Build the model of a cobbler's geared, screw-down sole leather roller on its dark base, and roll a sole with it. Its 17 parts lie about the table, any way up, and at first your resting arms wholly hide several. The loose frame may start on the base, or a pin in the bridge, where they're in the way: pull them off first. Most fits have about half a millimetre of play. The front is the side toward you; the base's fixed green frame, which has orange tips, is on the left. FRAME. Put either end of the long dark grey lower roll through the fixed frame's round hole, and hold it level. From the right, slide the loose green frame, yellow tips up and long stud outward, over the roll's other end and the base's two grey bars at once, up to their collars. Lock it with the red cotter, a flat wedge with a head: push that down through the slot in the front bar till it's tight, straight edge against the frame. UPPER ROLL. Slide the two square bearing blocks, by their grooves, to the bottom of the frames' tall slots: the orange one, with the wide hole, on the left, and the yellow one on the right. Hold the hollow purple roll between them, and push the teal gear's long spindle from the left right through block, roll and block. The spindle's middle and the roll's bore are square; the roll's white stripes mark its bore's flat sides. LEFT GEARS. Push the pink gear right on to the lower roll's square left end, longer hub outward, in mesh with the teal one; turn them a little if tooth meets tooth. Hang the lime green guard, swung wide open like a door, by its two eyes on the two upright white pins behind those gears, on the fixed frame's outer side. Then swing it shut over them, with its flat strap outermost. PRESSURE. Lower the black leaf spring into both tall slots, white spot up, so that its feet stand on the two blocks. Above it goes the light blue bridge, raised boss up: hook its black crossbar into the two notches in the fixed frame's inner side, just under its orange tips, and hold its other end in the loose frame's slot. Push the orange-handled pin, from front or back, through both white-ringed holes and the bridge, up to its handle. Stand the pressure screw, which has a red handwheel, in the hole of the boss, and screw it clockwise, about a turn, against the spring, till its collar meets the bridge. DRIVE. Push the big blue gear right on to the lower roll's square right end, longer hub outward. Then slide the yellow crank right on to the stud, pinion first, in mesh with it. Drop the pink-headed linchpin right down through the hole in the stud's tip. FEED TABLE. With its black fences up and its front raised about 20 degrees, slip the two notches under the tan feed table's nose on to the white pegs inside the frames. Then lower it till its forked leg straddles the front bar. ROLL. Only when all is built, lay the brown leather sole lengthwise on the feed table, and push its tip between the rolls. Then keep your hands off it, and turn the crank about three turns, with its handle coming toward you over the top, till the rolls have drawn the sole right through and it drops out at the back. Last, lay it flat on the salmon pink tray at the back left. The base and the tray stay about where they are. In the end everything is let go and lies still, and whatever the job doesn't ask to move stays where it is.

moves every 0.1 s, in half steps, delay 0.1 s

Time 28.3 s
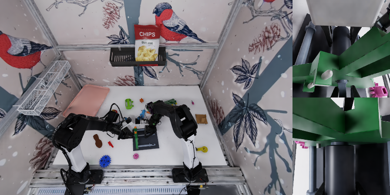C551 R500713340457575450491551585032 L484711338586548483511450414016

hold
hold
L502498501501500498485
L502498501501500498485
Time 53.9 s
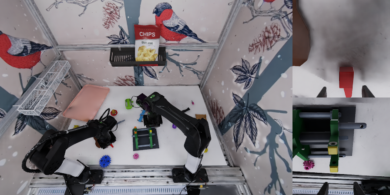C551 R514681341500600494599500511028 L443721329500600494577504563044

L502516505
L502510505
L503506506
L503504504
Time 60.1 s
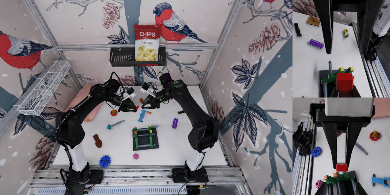C551 R497651361416554489508531595032 L491660358587545480495469405017

R501508503
R501506503
hold
hold
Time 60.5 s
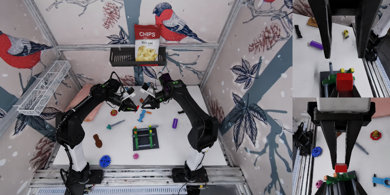C551 R497652361416554488508532594032 L491659358587544481494470405017

hold
L498504499
L498504499
hold
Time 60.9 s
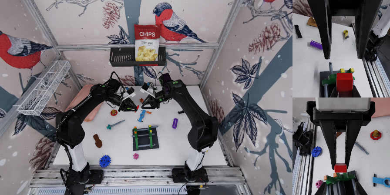C551 R497652361416554488508532594032 L492659358587544481494470405017

hold
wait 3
R489504499
R479510498
R474512498
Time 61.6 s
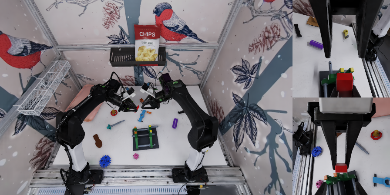C551 R496652361416554488507532594032 L491660358587545480494469405017

R475516500
R480516503
R484516505
R484518505
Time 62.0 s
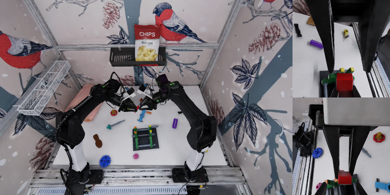C551 R492653360416553487506532594032 L491660358587545481495469405017

R484516505
R482514504
R489512503
R494510503
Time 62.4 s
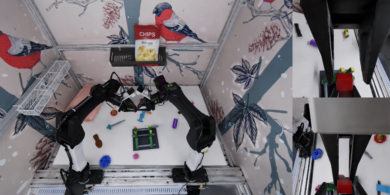C551 R490655360416553487506533594032 L491660358587545481495469405017

R497508505
R500506504
R500506504
R499506502
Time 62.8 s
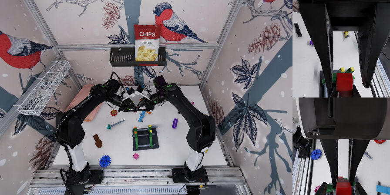C551 R489656360416553487506533594032 L491660358587545481495469405017

hold
hold
R500494500
R501494498
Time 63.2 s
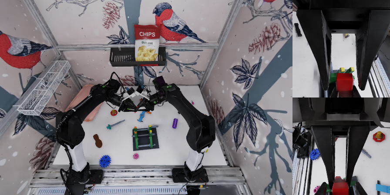C551 R489657361417554488508533594032 L491660358587545481495469405017

R502494496
R502494496
R502496496
R501496498
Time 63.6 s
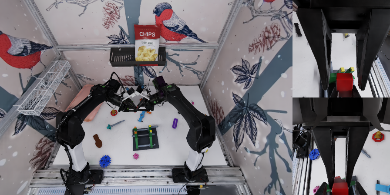C551 R489657361417554489508532594032 L491660358587545481495469405017

hold
hold
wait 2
R502498501499500502468
R504498502499502502468
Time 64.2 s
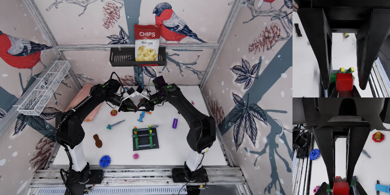C551 R489657361417554489508532594024 L491660358587545481495469405017

R504498502497502501485
R504498502499502502484
R504498502499500502484
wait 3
L499500502500500500514
R500498500 L500500500500500500512
L500500500500500500510
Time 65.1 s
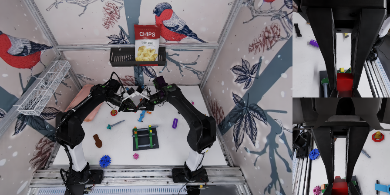C551 R489656361417554489508532594017 L491660358587545480495469405023

hold
L489496503
L478492507
R495508484492506489490 L466484509
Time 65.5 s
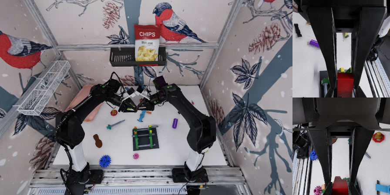C551 R489656361416554489508532594017 L491660358587545481494470405028

R494516469486512479490 L455482512
R496530448478526461490 L444508502490502506500
R501540430473534449490 L437540491480506512500
R513550423472548438490 L445602471466510521500
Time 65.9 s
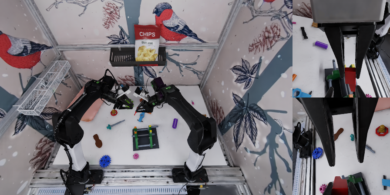C551 R488658355421560488515538591017 L484655359587546484496474404028

R528556429473560431490 L452646454462512525500
R546568438478570430490 L463664442464514526500
R558576447487578430490 L467660442468514522500
R572586459497584433490 L473628456480510517500
